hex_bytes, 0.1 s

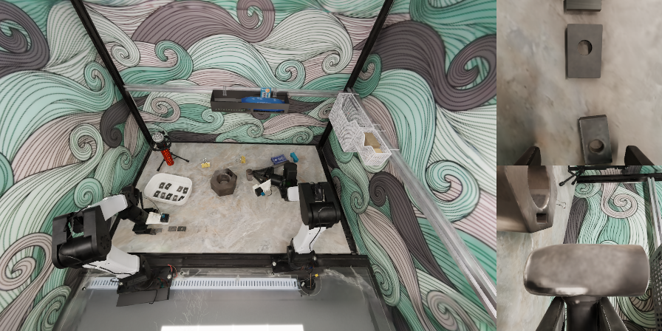R 57 727 540, -87 19 45, -14 -98 13, 20. L -411 854 316, 25 97 -1, 0 -1 -100, 61. Camera 882, 2 77 63, 100 -3 0

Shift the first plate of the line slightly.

800800800800800800FFF7F77FE81D800800800557
